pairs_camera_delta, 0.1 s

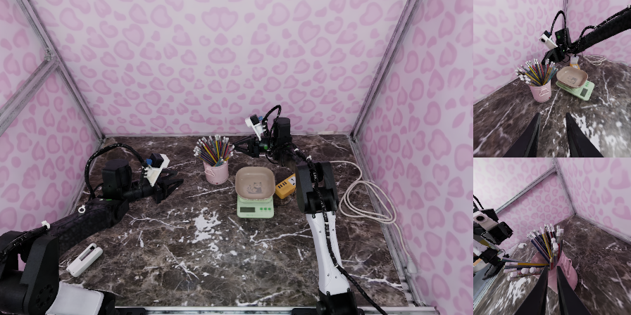R -4 -43 1010, -100 2 8, 7 -35 94, 13. L -189 64 855, 78 -24 58, 59 61 -53, 38. Camera 886, -2 -64 -76

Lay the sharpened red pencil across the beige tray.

R: position x=-9 y=+3 z=+2 rotation rx=-0.1 ry=+0.2 rz=+0.2 grip=-1 | L: position x=+0 y=+0 z=+0 grip=+1
